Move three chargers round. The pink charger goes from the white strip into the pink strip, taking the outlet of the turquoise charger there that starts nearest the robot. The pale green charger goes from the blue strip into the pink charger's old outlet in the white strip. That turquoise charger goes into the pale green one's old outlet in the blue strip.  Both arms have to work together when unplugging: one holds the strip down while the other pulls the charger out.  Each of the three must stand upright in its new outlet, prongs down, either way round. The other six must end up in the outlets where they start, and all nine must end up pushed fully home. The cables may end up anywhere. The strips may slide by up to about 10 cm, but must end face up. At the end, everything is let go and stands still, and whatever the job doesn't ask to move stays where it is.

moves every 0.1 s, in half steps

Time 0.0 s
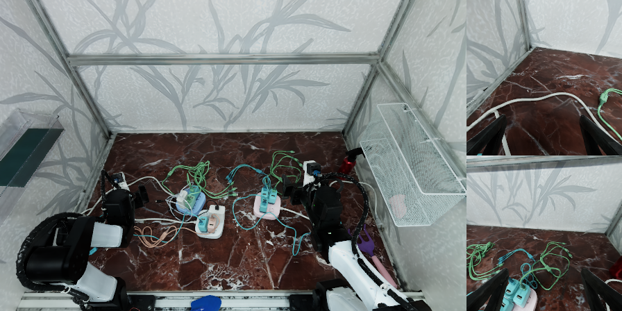C550 R547673372482521596598503517094 L395705379468537587594502533094

R490502500490496503460 L512474490496512501460
R480504501479490506460 L524450478493522501460
R474500500475488510460 L528434474491526502460
R467490504472486513460 L534434469487532503478
R463496502467484514460 L543454465477538503487
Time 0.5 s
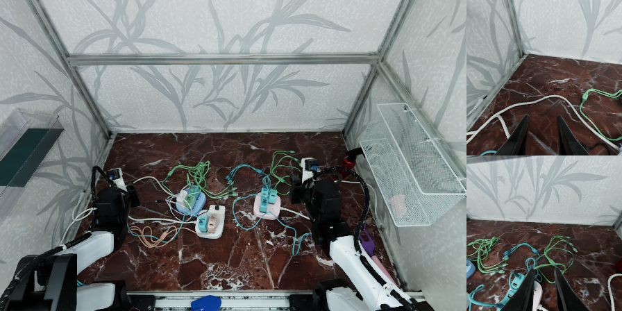C550 R545674373478532592598508521018 L399692375480537591598501522035

R465504498467484514479 L540470467475534505500
R462508495465484513500 L552476460475538505500
R460508492461482516500 L562486452474540503500
R464504493467484514500 L556492457477536503500
R462502492467484514500 L563488454480536504500
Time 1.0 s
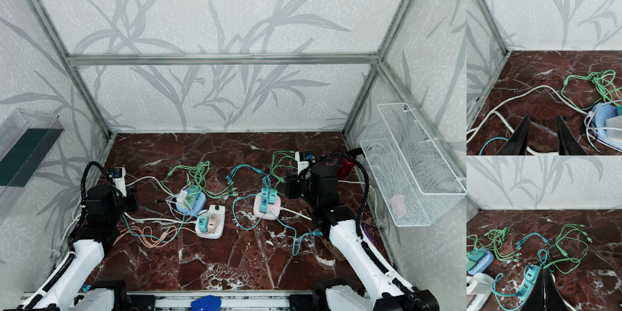C550 R539675373468548582595519526001 L406686368497547588600503502034

R461504490465482513500 L572490452481540505500
R464502493467484514500 L569490454485536504500
R460498492466482515500 L570484453487536503500
R460500489464482516500 L572484452485538504500
R463500489467484514500 L564482455487534503500
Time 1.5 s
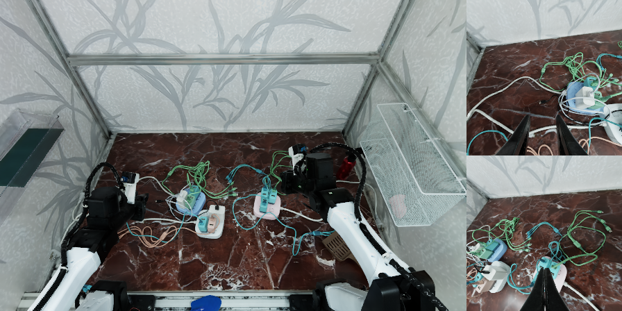C550 R534676373458561568591530529001 L420685359515555582598503480034

R461500488466484515500 L566480451488536502500
R462502485463482515500 L569480449487536503500
R463500486466484515500 L565482453490534503500
R462500485464482516500 L566478451490536503500
R459502482461482516500 L565480447488536502500
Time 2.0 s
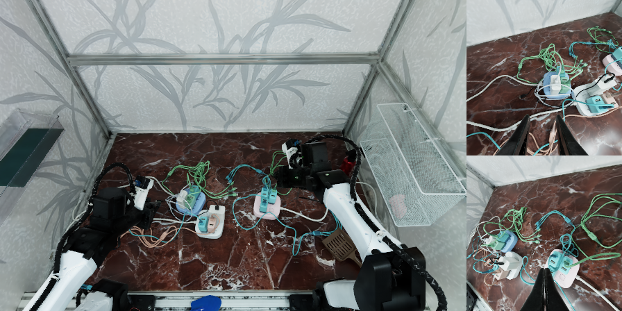C550 R528676374449569551586542529001 L432682351531562572591501460034

R463498483466484515500 L559480452490532503500
R459500482461482516500 L539482468494522502500
R455500477455480518500 L516486482498512501500
R450500479450478520500 L504490492
R446502475448476522500 L505486496
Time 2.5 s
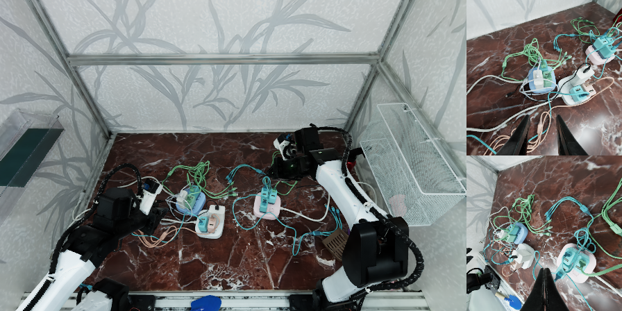C550 R522677375440574530580554525001 L438682346538566565587499450034

R445502467445474521500 L504484499504504499500
R445500465445474521500 L504482499504504499500
R450496464448474522500 L503484500
R457496460451476519500 L503486500
R462494459455478518500 L503494500
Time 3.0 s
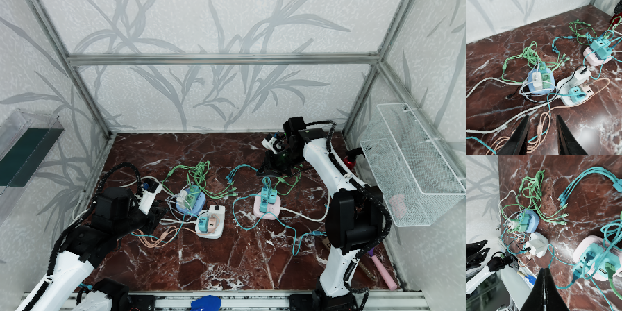C550 R515678376432573503572567518001 L438680346540564566586499449034

R473492460467484514500
R474490462470486514500
R475490466470486514500
R471488474469486515500
R471494474469486515500
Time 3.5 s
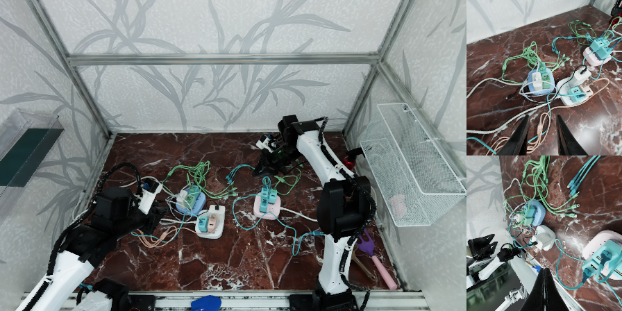C550 R511678375429570489568572513001 L439680346540564566586499449034

R476494471470488514500
R482490468476490512500
R486486470483494511500
R489486473486496509500
R489486478489496509500
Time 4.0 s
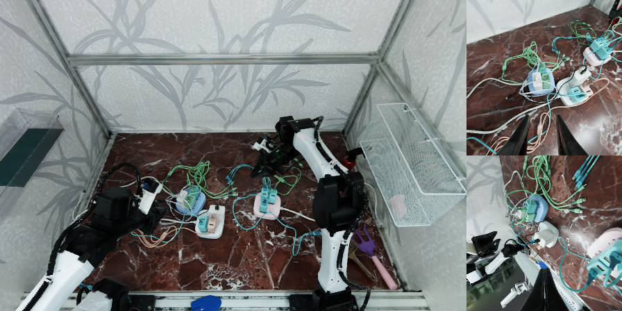C550 R510679374428567483567574510001 L439680346540564566586499449034

R489486478489496509500
R490488482491496508500
R493492488494498505500
R498496494
hold
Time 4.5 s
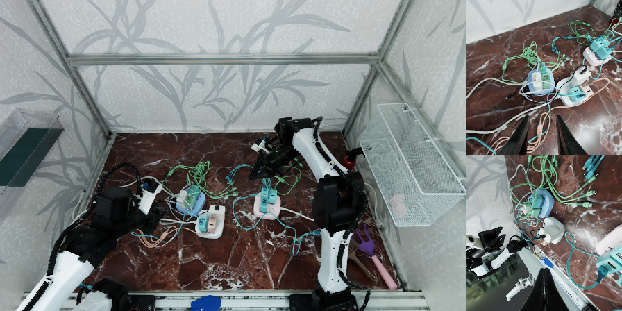C550 R508677371426564479563577508001 L439680346540564566586499449034

hold
R501504502
R501504504
R500504503
R501502502
R501500502
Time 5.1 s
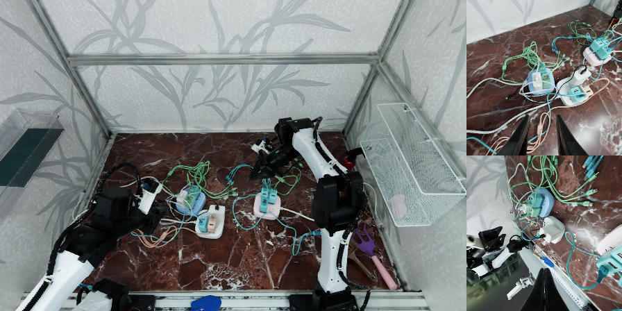C550 R508677371426563478563577508001 L439680346540564566586499449034

hold
R476516502499500498500 L516502520506494501500
R450532502496500498500 L533504543510490500500
R429548501492500496500 L546502563516484497500
R446544500492500496500 L528504557513482497500
R447548505491504495500 L524500561517478496500
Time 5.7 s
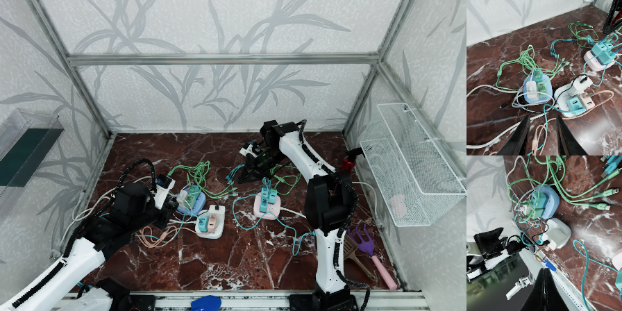C550 R498682370427564474564577509001 L446682352538564567587501450034

R443548506492504496500 L529494564521476494500
R433556506491504495500 L541498572523476494500
R448548503492504496500 L527500555517480496500
R446548503492504496500 L520500553519480495500
R444546507493506495500 L521502555522480492500
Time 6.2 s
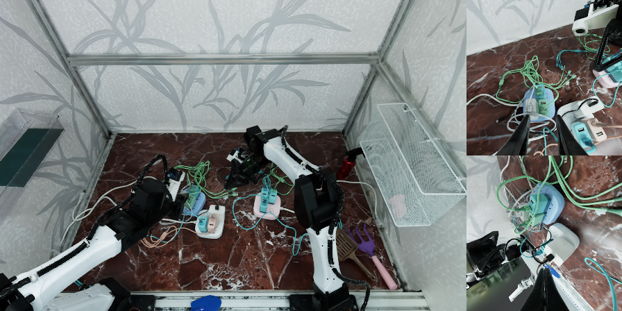C550 R487689370428563471565576506001 L453684361532558575591504459034

R432552509492506496500 L531518560521480494500
R448542506495504497500 L520516543516484495500
R442538508497504497500 L505532525513486494500
R439532514499504498500 L494546512512490496500
R433534519 L494566505507492496500
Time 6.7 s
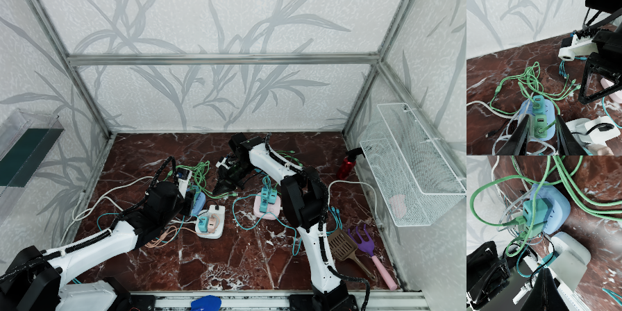C550 R475698369430563468566575501001 L456691367528553580593505464034

R446532516 L494558502504494499500
R457534507500504497500 L497526503507496496500
R465528508 L499500506509496495500
R470528511504506499500 L500500503507496496500
R474528509 L496506498
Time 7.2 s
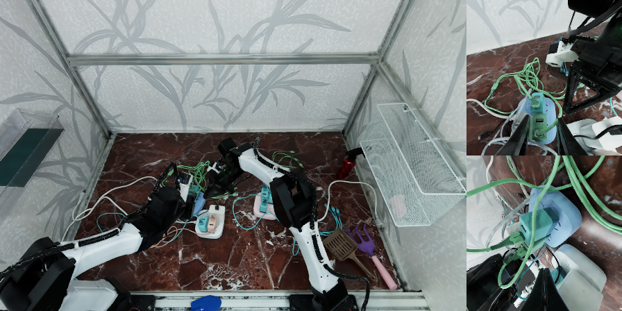C550 R467703368429563467566575500001 L457695368528551581593505465034

R478530508 L493510498
R483532504502504496500 L492514496
R487536503 L495514497
R490536500499502496500 L496510498
R490532500 L496508498
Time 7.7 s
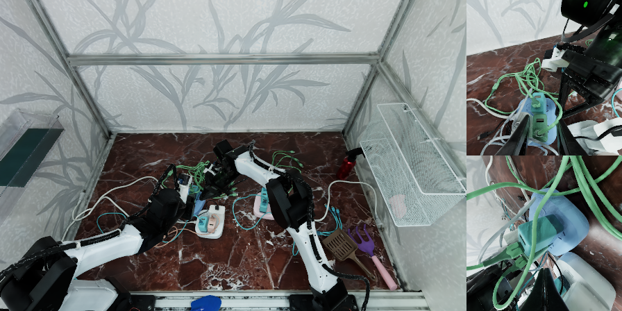C550 R464706368429562467566575500001 L456695368527550582594505466034

R490530500 L496506498
R493524501 L499504498
R496522501
R500520503501504494500
R501520502501504494500
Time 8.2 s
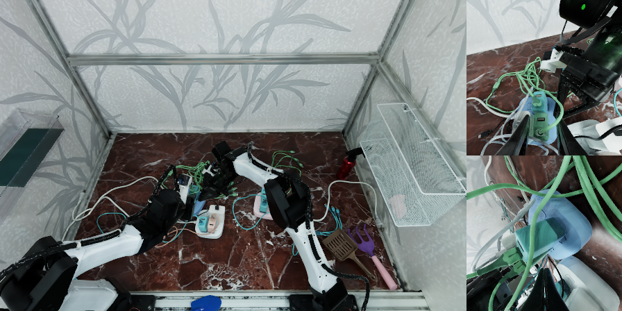C550 R463707368429562467566575500001 L456696368526550582594505467034

R501520502501504494500
R501520502
R503516503
R501510504
R501506504
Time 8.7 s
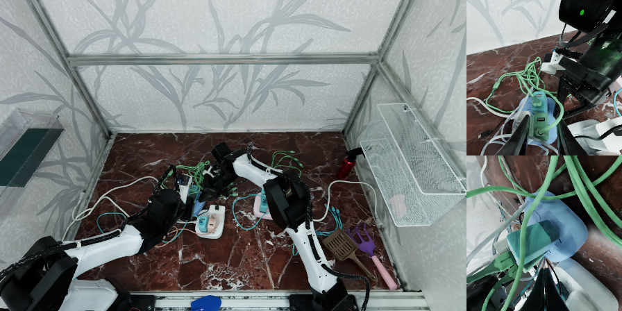C550 R463709368430563468567574500001 L456696368526550582594505467034

R501504502
hold
hold
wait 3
R493508495498498501500 L500506497
R487516493500496503500 L499512496
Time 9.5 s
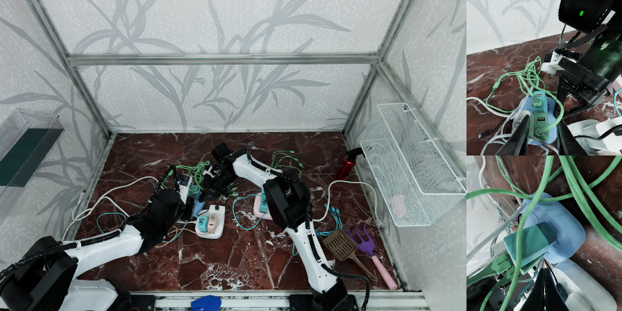C550 R463711368430564468568574500001 L456696367526550582594505467034

R484524493 L499518493
R484524493 L499522493
R489518496 L499520493
R493512501 L499514496
R498518501500502500500 L497512490
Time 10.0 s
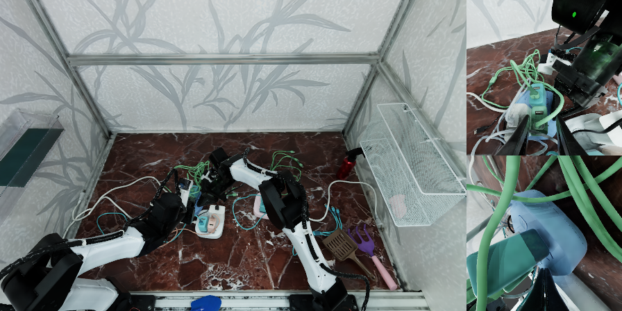C550 R461715367430564467567574500001 L456701366526552581594506466034

R504526499498502494500 L492512484506498498500
R515546496496504485500 L488508476
R522566492494504477500 L486506470
R522564492495504478500 L484506474
R525578490493504472505 L487506484
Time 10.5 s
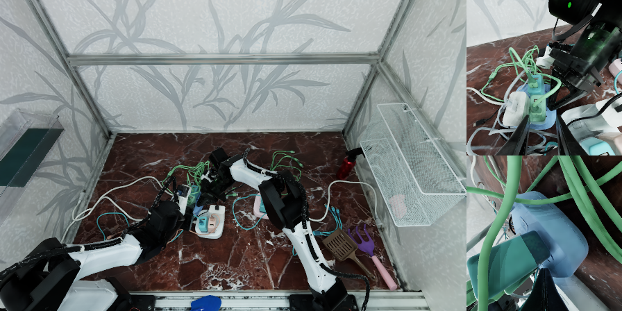C550 R461715367430563467567574500001 L455703361527551582594506466034

R531590488492504471505 L491504495
R533600486491504466500 L492506496
R537606485491504464500 L495506497
R536606484491504464500 L497502505
R537606485491504464500 L500496513
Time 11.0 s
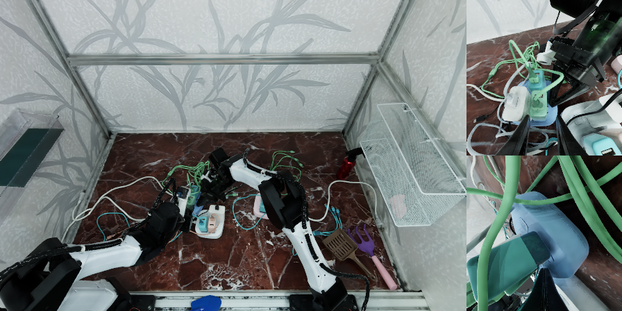C550 R460715367430563467567574499001 L454705361526552581594506466034

R537606485491504464500 L500494513
R537606485491504464500 L496488514505498496500
R539606484494504464500 L493484516506500495500
R539606484494504464500 L494484515506500495500
R539606484494504464500 L493482516506500495500
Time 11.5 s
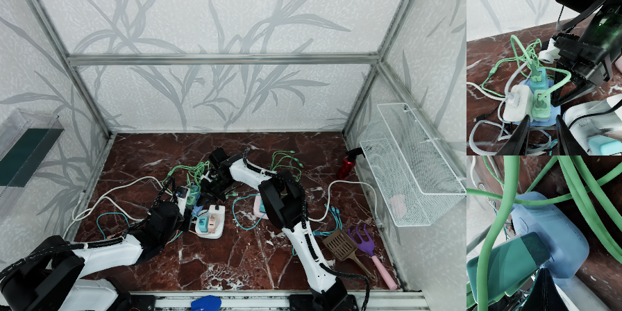C550 R460715367430563467567574499001 L453706361525553581594506467034

R539606484494504464500 L493482513507502496500
R539606484494504464500 L494482512507502496500
R539606484494504464500 L494482512507500496500
R539606484494504464500 L494482512509500498500
R539606484494504464500 L494482512509498498500
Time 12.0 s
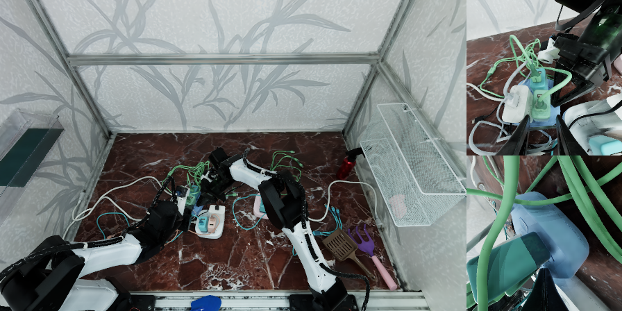C550 R460715367430563467567574499001 L453706362527554580594505465034

R539606484494504464500 L493482511509498498500
R539606484494504464500 L494482512509498498500
R539606484494504464500 L493484511509498498500
R539606484494504464500 L495486509506498498500
R539606484494504464500 L494490505
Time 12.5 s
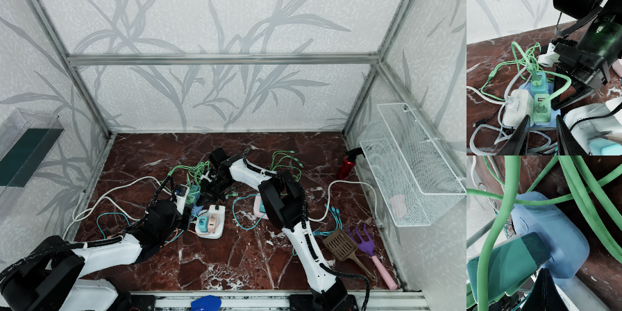C550 R460715367430563467567574499001 L453705363528552581593505465034

R539606484494504464500 L495494504
R540606483492504462500 L496494501
R540606483492504462500 L496496501
R541606484492504462500 L496498501
R540606483492504462500 L496500501
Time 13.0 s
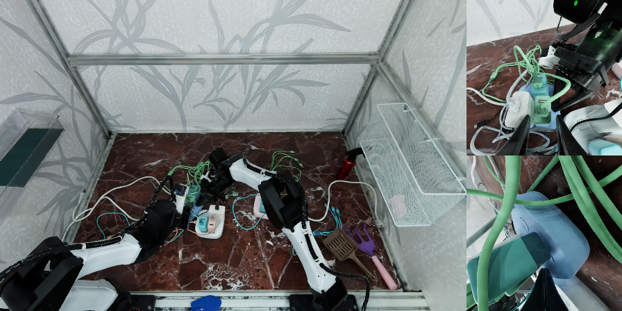C550 R460715367430563467567574499001 L453704363528550582594505465034

R540606483492504462500 L496502501
R540606483492504462500 L496502501
R540606483494504464500 L497502500
R541606484492504462500
R541606484492504462500
R541606484492504462500
R541606484492504462500
R541606484492504462500
R541606484492504462500
R541606484492504462500
R541606484492504462500
R540606483492504462500 L497510500
R541606484492504462500 L494520499497500503500
R541606484492504462500 L493532498495500504500
R541606484492504462500 L493542498494500505500
R540606483492504462500 L495556494491500508500
R541606484492504462500 L497562490489500509500
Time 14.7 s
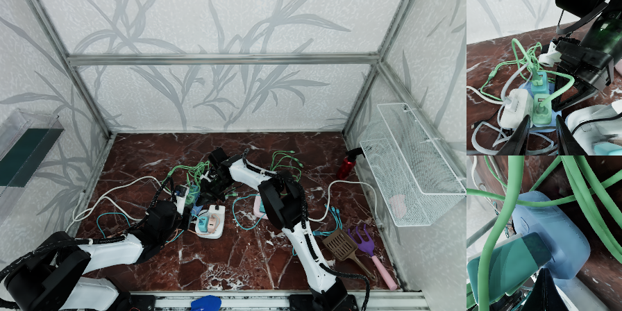C550 R460715367429563467567575499001 L453707363527551582594505466034

R543606483492504462500 L496554488488500507500
R543606483492504462500 L500540487489502506500
R545606482492504462500 L503534485489502506500
R545606482492504462500 L508516491497502503500
R545606482492504462500 L510498497502500499500
